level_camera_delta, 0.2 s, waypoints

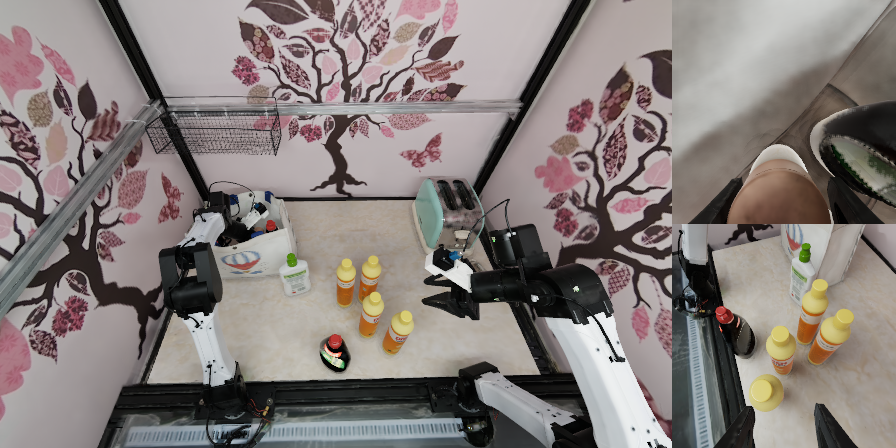R 200 533 262, -72 65 23, 31 1 95, 44. L -273 769 584, 41 83 38, 72 -5 -69, 57. Camera 856, 0 76 64, 100 0 0

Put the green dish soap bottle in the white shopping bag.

R500500500500500500501 L499483504504500501501
